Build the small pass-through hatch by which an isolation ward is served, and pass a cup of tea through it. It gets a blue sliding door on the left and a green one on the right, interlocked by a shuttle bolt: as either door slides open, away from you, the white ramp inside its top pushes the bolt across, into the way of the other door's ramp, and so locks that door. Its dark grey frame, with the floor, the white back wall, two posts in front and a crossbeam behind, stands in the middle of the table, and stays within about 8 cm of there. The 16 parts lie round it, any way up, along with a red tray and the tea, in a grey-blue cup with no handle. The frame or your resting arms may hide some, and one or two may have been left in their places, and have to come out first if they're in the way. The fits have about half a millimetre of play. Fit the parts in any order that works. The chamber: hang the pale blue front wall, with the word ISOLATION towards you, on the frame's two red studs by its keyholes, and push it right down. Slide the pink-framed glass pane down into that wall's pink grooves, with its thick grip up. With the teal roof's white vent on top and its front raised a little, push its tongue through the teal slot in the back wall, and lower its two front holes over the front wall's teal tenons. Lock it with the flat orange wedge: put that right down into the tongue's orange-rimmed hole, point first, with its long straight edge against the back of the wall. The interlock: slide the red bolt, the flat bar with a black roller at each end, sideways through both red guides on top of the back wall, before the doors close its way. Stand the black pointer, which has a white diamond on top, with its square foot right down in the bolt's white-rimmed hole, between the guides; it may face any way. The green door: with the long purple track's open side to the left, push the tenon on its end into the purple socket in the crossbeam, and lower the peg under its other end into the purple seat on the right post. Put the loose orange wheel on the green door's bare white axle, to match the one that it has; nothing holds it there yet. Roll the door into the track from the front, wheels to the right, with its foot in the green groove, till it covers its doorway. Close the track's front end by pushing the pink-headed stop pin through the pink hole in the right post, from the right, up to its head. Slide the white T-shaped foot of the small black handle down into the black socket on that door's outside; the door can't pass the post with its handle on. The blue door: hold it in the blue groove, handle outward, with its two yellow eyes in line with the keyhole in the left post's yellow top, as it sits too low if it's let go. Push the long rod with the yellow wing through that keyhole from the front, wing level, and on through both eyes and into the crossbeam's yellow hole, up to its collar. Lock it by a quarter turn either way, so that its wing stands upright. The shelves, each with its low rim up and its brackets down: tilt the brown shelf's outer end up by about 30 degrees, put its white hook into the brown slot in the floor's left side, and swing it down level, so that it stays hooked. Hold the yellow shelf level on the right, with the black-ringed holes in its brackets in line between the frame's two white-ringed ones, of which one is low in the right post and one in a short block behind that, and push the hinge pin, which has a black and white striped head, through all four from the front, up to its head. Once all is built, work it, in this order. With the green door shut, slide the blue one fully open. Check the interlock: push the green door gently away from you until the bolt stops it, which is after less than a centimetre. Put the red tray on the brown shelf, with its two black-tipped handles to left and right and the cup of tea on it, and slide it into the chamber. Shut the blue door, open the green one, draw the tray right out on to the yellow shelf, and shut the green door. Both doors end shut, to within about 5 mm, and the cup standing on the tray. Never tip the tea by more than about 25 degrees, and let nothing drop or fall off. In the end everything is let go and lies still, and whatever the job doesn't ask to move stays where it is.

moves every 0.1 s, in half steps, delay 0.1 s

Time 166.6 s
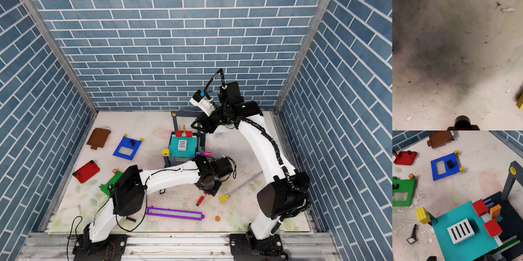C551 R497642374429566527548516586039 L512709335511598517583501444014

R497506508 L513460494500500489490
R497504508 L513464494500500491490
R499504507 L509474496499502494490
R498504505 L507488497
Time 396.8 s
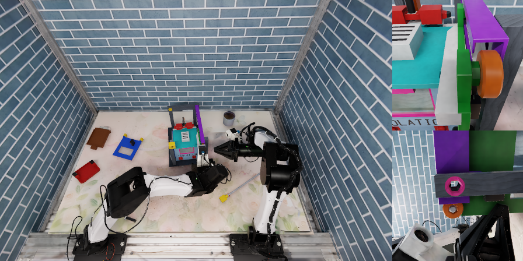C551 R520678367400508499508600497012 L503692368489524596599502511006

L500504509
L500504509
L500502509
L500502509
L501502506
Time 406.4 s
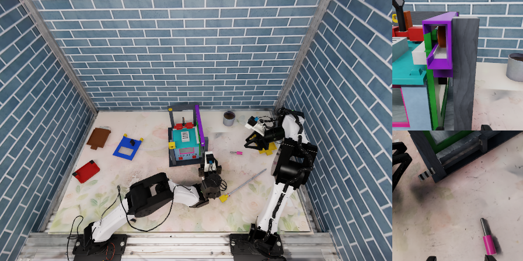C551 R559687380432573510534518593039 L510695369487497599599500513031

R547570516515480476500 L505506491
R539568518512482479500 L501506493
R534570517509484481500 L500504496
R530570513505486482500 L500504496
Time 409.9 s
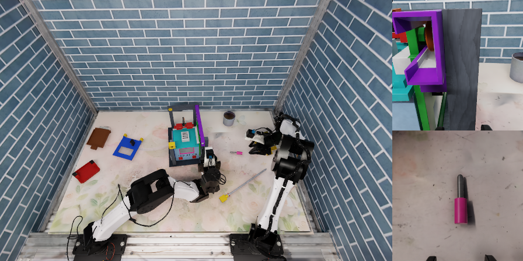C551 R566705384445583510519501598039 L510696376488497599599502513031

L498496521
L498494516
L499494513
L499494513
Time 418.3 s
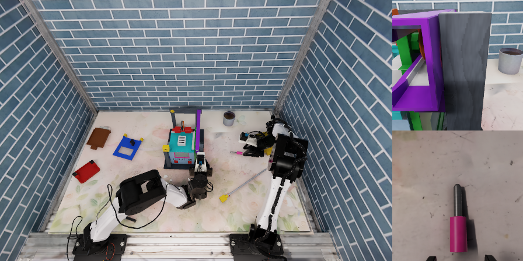C551 R559713386445583512520500598039 L504696369503497600600501497018

R486522498
R486522498
R486522498
R485526496
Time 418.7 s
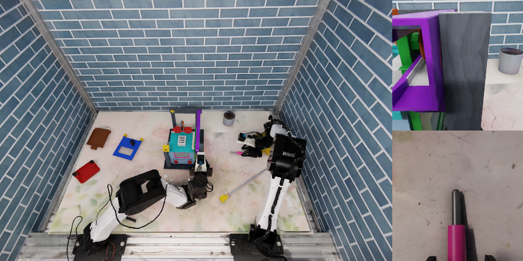C551 R558715387446583512521499598039 L504696369503497600600501497018

R487524495
R491520495
R494514496
R495512494
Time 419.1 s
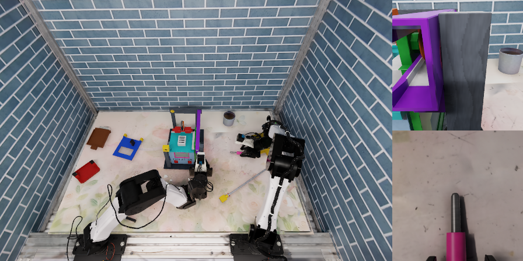C551 R557716387446583512521499598039 L504696369503497600600501497018

R495512494
R495512494
R495512494
R496508495
R497504497
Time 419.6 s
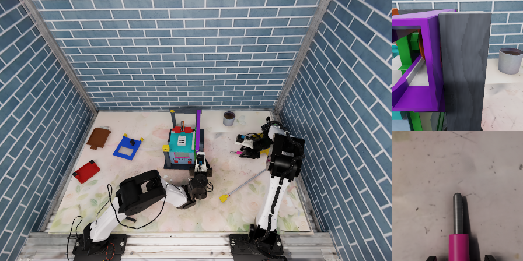C551 R557718386445583511521501598039 L504696369503497600600501497018

hold
hold
hold
R502498499500500500460
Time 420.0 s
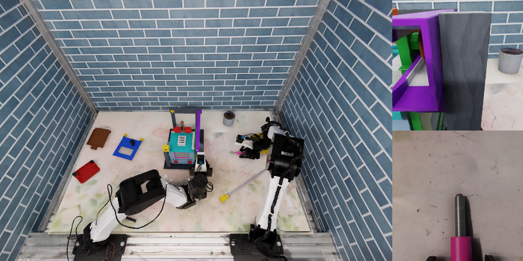C551 R556718386445583511521501598039 L504696369503497600600501497018

R502498499500500500460
R502498499500500500483
R500498500500500500486
R500498500500500500486
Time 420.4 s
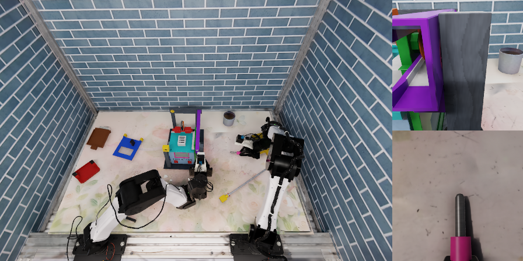C551 R556718386445583511521501598014 L504696369503497600600501497018

R500498500500500500486
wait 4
R500482500
R500466500
R499432498
R499396503
R471368493507496501490
R444352479508492503490
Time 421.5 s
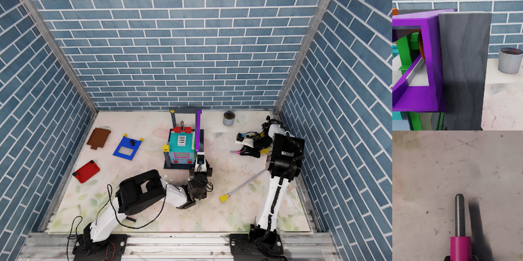C551 R556711386444583509521503598014 L504696369503497600600501497018

R414358455506488508490
R404372443505486511490
R408386428501486513490
R415396413499486513490
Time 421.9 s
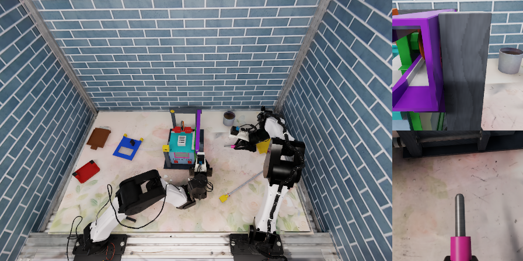C551 R542692379441580507512500599014 L504696369503497600600501497018

R425414426499490512490
R435430444500494509490
R448448462501496506490
R465464476
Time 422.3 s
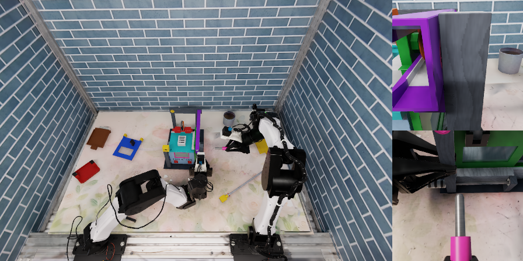C551 R530682369437577502506502600014 L504696369503497600600501497018

R471472485
R472476491
R477478493
R478476499507502501490
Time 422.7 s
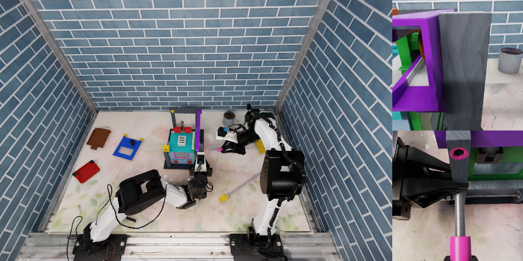C551 R526681367436577499505505600014 L504696369503497600600501497018

R482478504508502503490
R480478505510502502490
R485478505510500502490
R484478503510500502490
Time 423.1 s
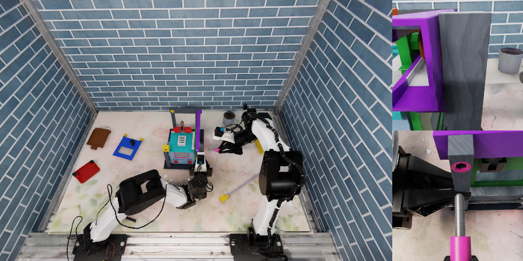C551 R523681367436577499505506600014 L504696369503497600600501497018

R485476505512502501490
R480476505512502501490
R485476505512502501490
R492476506512502501490
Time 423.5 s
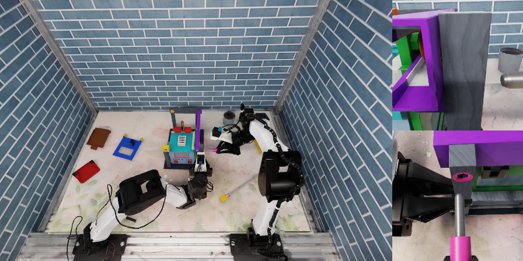C551 R521681367436577499505506600014 L504696369503497600600501497018

R498478505511502500490
R499478503509500500490
R499478503509500500490
R499480503509500500490
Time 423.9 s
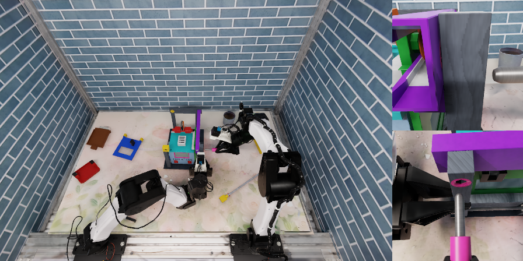C551 R521680367436577501506504600014 L504696369503497600600501497018

R499486503507500501490
R499492503
hold
hold
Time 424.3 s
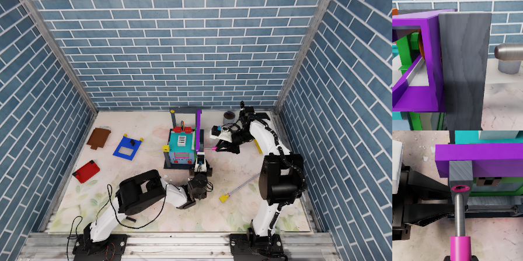C551 R521678368436577503506501600014 L504696369503497600600501497018

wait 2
R498502501502498499490
R495502502
R490502502
R490502502
R490502502
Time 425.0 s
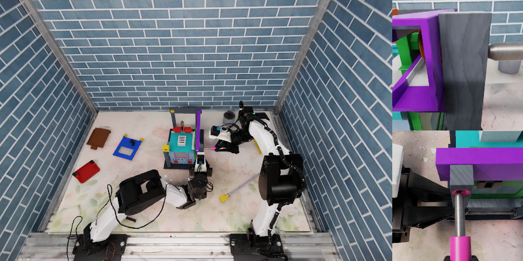C551 R519678368436577503505500600014 L504696369503497600600501497018

R495502502
hold
hold
hold
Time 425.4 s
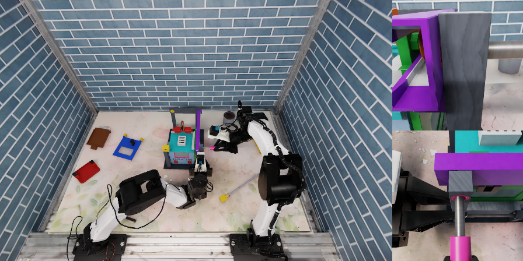C551 R519678368436576503505500600015 L504696369503497600600501497018

R496504500499500498507
R493504499
R488504499
R487504499
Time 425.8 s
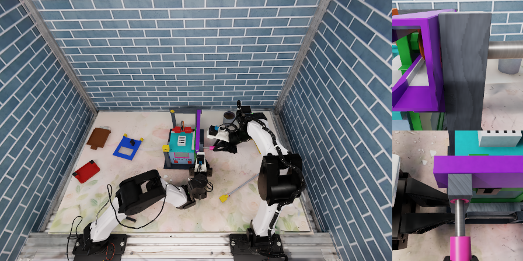C551 R517678368436577503505500600015 L504696369503497600600501497018

R487504499
R484502498
R482502499
R482502499
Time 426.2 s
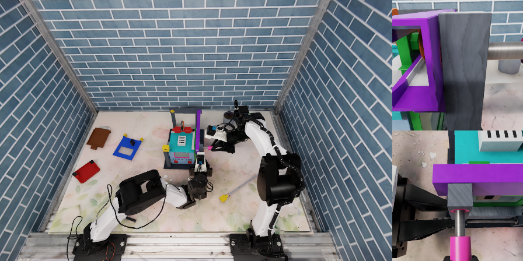C551 R515678368436577503505500600015 L504696369503497600600501497018

R489502500
R496502500
hold
hold
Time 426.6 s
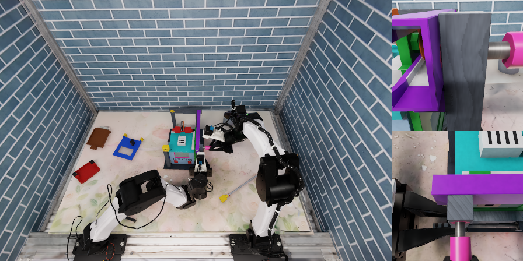C551 R513678368436577503505501600015 L504696369503497600600501497018

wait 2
R502502499500500496500
R497502499
R493502499
R489502500
R487502499
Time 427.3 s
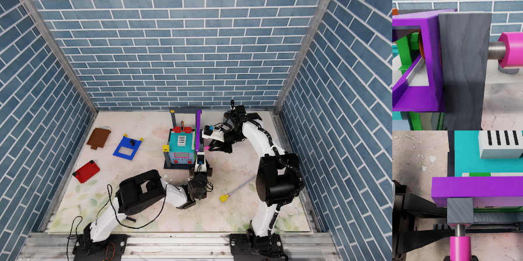C551 R512678368436577503505500600015 L504696369503497600600501497018

R488502499
R487502499
R493502499
R496502500
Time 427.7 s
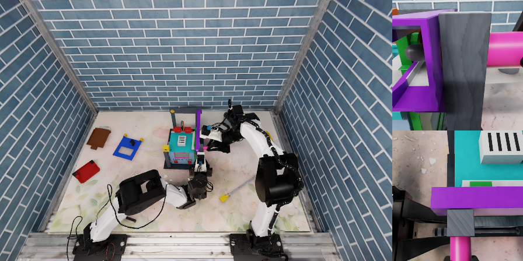C551 R511678368437577503506501600015 L504696369503497600600501497018

R496502500
R496502500
R496502500
R496502500
R496502500
R496502500
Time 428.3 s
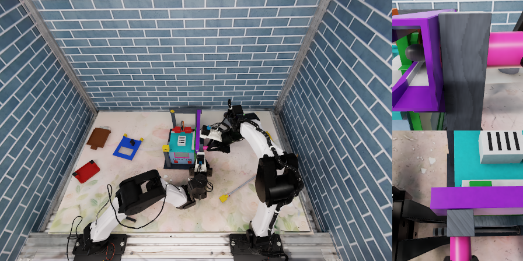C551 R511678368437578503506501600015 L504696369503497600600501497018

R496502500
R496502500
R496502500
R496502500
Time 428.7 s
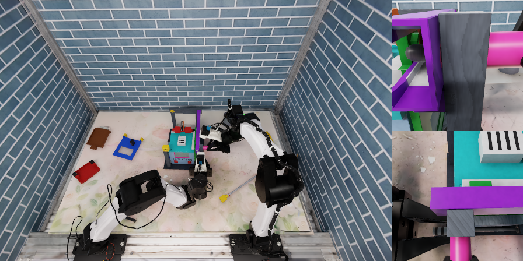C551 R511678368438578504506500600015 L504696369503497600600501497018

R496502500
R496502500500498500514 L500500500500500500514
R496502500500498500513 L500500500500500500514
R501500502499500503508 L500500500500500500513
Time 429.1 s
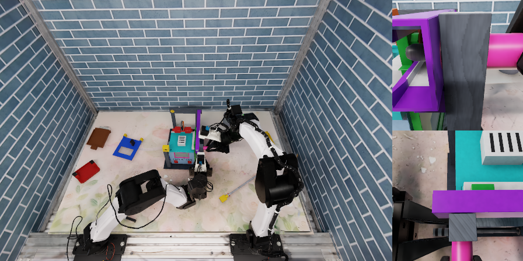C551 R508678367438578502503500600027 L504695369503497600600499497030

R515500509 L500506500
R515500509 L500508500
R510500507 L500508500
R503500501 L501508482
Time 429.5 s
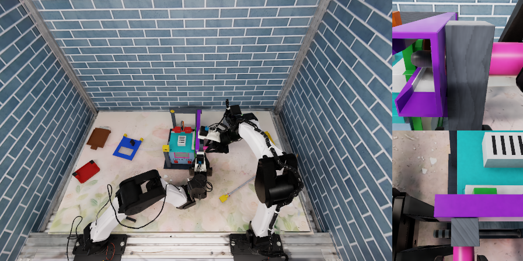C551 R510678368438578503505500600027 L504695369503496600600499497031

L501508464
L501506438
L499500421
R506496499 L492476418500500496500
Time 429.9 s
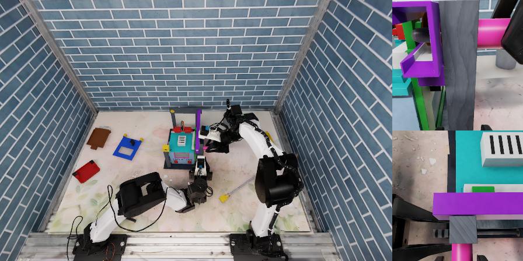C551 R510678368437578503505500600027 L504697361506498600600503494031

R513492501 L482456422502500490500
R513490501 L481452447501498488500
R512488501 L477436473504500485500
R508488499 L473430493503502483500
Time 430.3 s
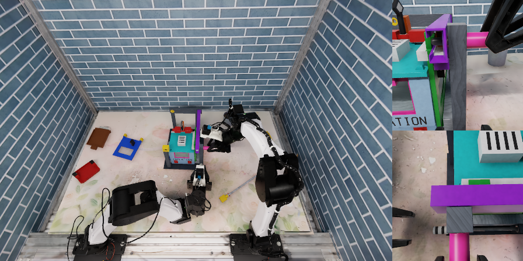C551 R512677369437578503506501600027 L503690351508497600600500492031

R507488497 L468422497505506482500
R505490498 L479438498504506485500
R507488497 L480440509505508487500
R510486498 L475442518507510490500
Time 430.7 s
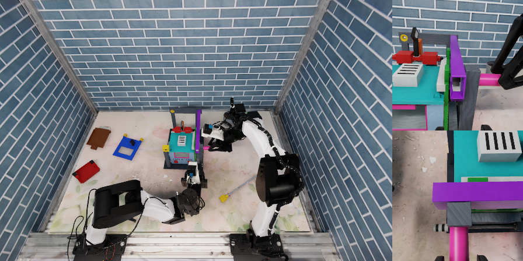C551 R513676368437578503506501600027 L498678350510494599599491490031

R513484499 L467434524507512490500
R510486498 L478444519505510491500
R509488496 L479442521507510492500
R511486495 L477450521507512497500
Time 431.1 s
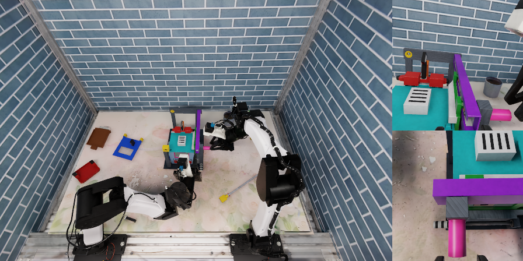C551 R515674369437578503506501600027 L493667353512489599598484486031

R512484497 L465448529506512499500
R509486496 L475458522506510499500
R508486494 L475454522506512499500
R510486493 L473460523506514504500
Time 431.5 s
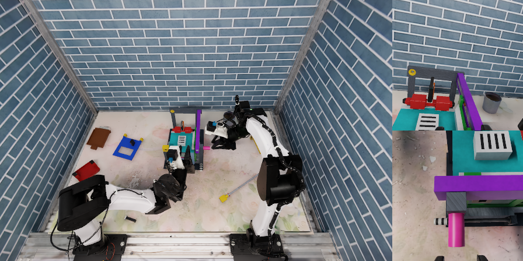C551 R516672368437578503506500600027 L486658356514485598597481483031

R515482495 L460456529507514506500
R512486497 L471464524506510504500
R500480489502498495500 L472466521507512506500
R486472484502498490500 L470474522507514510500
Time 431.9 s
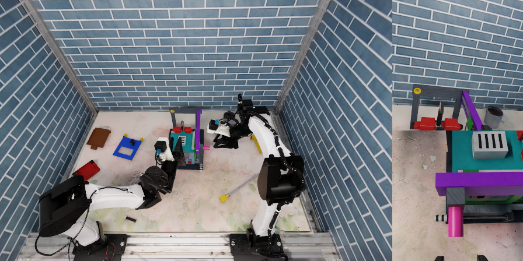C551 R518670369437577504506500600027 L478649360517480597596480479031

R481462482505500487500 L454470530508512512500
R486464484505502487500 L466472522507510510500
R471466474506506484500 L467474519508512512500
R454464466510510482500 L463484521506514517500
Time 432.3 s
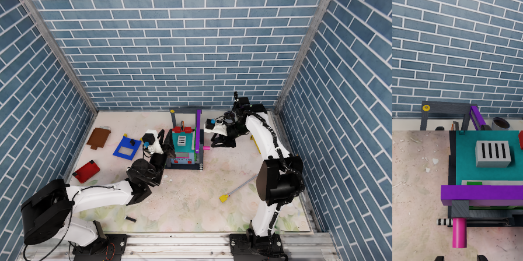C551 R515668367439580503505500600027 L470642364519476595596482476031

R435460457516512482500 L447486528505514520500
R453470469513512485500 L464488518505512515500
R461482476513518490508 L467494515502514519500
R456494480513522490508 L462508517500516524500
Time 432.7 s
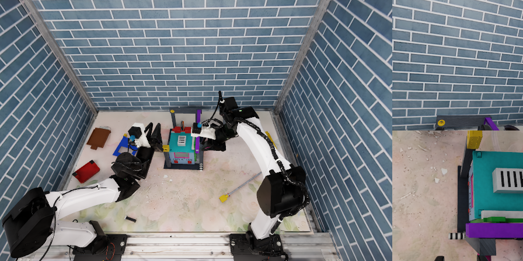C551 R504662360444582507505495600031 L459637368522473594596488474031

R443498471516522491505 L442510522498516529500
R453486479515516495500 L459508516498512521500
R458486486518520501500 L468516508495518522500
R457494487519524503500 L465534509490520526500
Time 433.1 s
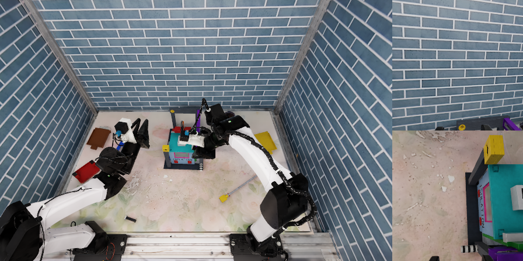C551 R495664354447584511509493599035 L448635371527473593596497471031

R441502472517524503500 L442544513487518530500
R451490483518520505500 L460534509488516523500
R455488492519522509500 L471542498486522522500
R455496492519524513500 L469554494479524522500
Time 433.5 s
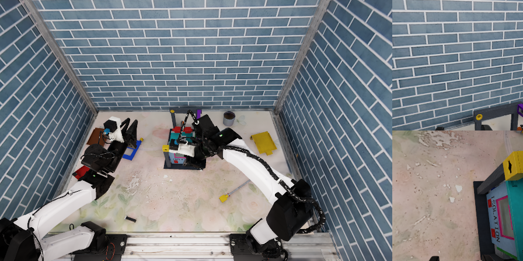C551 R486667347447584515514491599035 L437638372532480592595506468031

R444506477517524514500 L448564493476524524500
R454494486517520514500 L466550493481520517500
R455490492517520519500 L478556479478526514500
R452492491518522520500 L477564469474530512500
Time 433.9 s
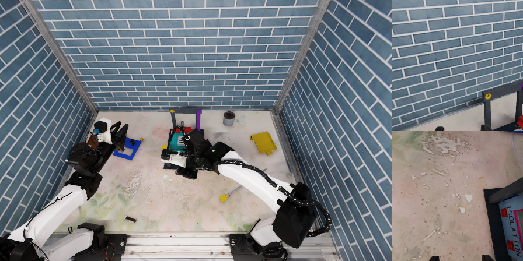C551 R478673339446582519520490598035 L426644371540492591591511461031

R444504477516522521500 L460568461472532511500
R454492486515518519500 L475552470479526507500
R456490491514520522500 L494548457479534503500
R455492492516520526500 L499546445479538498500
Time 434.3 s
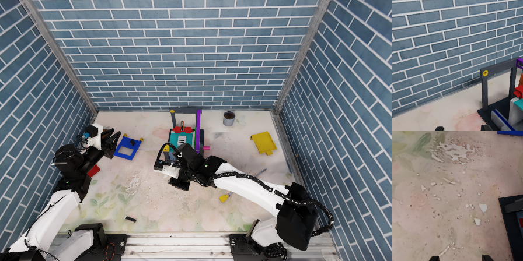C551 R471678333444580521522490597035 L419650367547500588588510453031

R452500480515518524500 L492540438480536496500
R457494482513516523500 L496532447485532496500
R463482495513518525500 L511526447489532494500
R468482501513516523500 L513522450490530493500
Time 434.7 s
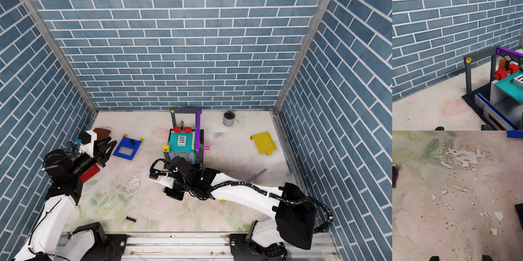C551 R466683326441577523525491596035 L416653359557504582582506443031

R472486502512516521500 L512518453492526493500
R476486500511512519500 L509512461495522494500
R477486504510512517500 L509512467495520494500
R481486506511512515500 L506512473494516496500
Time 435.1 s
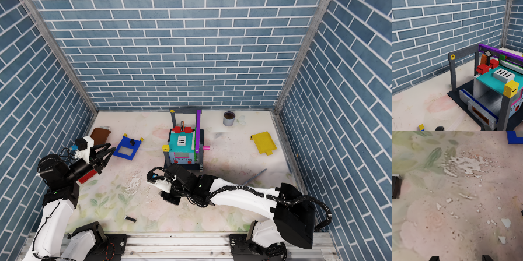C551 R463685324438574525528491596035 L416654353564504576576503436031

R483486506510512513500 L505510476494514496500
R484490503510510513500 L503508477496512495500
R484494503508510512500 L503508477496512495500
R487494506507510510500 L503508481496510495500
